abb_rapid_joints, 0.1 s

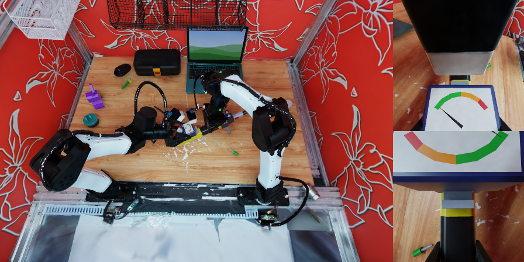R joints 31 113 94 -78 -19 -78, 261 -82 99, -29 22 -93, 92 32 -22, 33. L joints -35 82 28 27 37 5, 231 12 111, 23 -90 -38, -93 -32 20, 60. Camera -154 -33 869, 46 0 -89, 2 -100 1
T_ROB_R: MoveAbsJ [31.3,113.4,93.8,-78.2,-19.3,-77.8], vmax, fine, tool0;
T_ROB_R: g_MoveTo 33.0;
T_ROB_L: MoveAbsJ [-35.2,82.0,27.5,26.9,36.8,5.0], vmax, fine, tool0;
T_ROB_L: g_MoveTo 60.1;

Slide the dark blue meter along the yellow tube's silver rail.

T_ROB_R: MoveAbsJ [31.4,113.4,93.9,-78.5,-19.7,-77.5], vmax, fine, tool0;
T_ROB_R: g_MoveTo 20.9;
T_ROB_L: MoveAbsJ [-35.7,82.6,27.7,29.4,36.5,3.0], vmax, fine, tool0;
T_ROB_L: g_MoveTo 57.1;
